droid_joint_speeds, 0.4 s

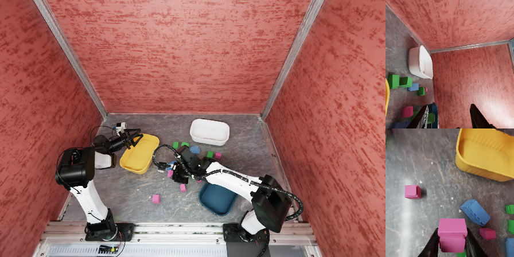R joints 51 88 61 -25 -14 -33, 223 29 144, 20 60 -78, 98 -8 19, 31. L joints 10 113 45 78 67 -93, 429 219 191, 54 -84 6, -12 -1 99, 51. Camera -114 -64 906, 63 0 -78, 0 -100 0

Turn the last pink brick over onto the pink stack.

[0.32, 0.46, 0.60, -0.57, 0.25, 0.16, 1.00, 0.30, 0.05, 0.08, -0.04, 0.03, -0.01, 0.46]
